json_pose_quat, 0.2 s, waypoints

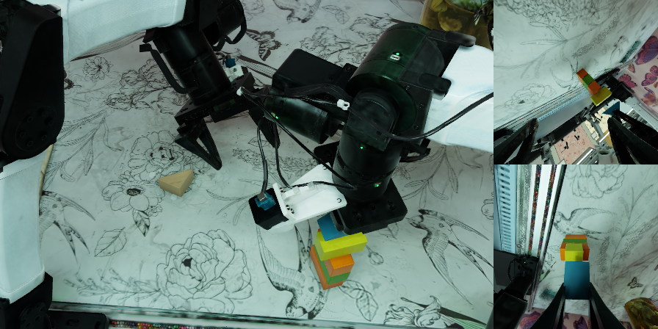R 125 -93 171, 3 -2 -100, 94 34 2, 29. L 235 35 139, -46 -50 -73, 7 -84 54, 93. Camera -158 12 701, 55 3 -83, 6 -100 1
{"right": {"position": [0.125, -0.093, 0.171], "rotation": [0.020, 0.575, 0.818, 0.000], "gripper": 0.029}, "left": {"position": [0.235, 0.035, 0.139], "rotation": [0.279, 0.930, -0.033, -0.236], "gripper": 0.093}}

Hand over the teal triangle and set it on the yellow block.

{"right": {"position": [0.120, -0.095, 0.171], "rotation": [0.003, 0.583, 0.812, -0.004], "gripper": 0.000}, "left": {"position": [0.239, 0.035, 0.131], "rotation": [0.272, 0.933, -0.047, -0.231]}}
